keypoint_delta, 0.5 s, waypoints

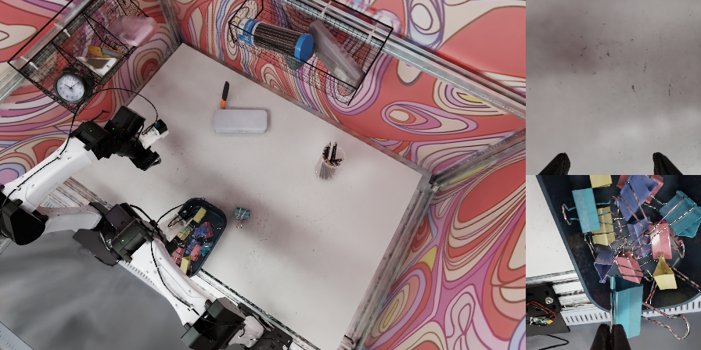R -282 874 74, -5 100 5, 71 7 -70, 1. L -360 901 356, 21 96 18, 68 -1 -73, 56. Camera 1037, 0 95 30, 100 0 0

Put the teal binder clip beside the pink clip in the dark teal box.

R485548496517502484510499491 L500500500503500497497500503
